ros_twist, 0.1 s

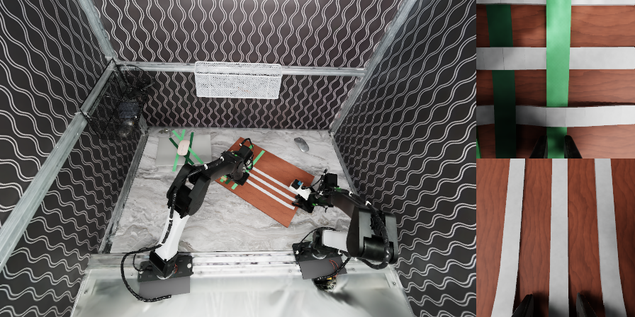R 219 -277 23, 37 45 -81, 75 -66 -1, 34. L 357 -19 23, 20 -17 -97, -66 -75 0, 14. Camera -142 83 885, 59 -11 -80, -12 -99 4

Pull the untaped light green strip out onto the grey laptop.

right_twist: {linear: {x: 0.000, y: 0.000, z: 0.000}, angular: {x: 0.00, y: 0.00, z: 0.00}}
right_gripper: {position: 0.034}
left_twist: {linear: {x: 0.000, y: 0.000, z: 0.000}, angular: {x: 0.00, y: 0.00, z: 0.00}}
left_gripper: {position: 0.007}
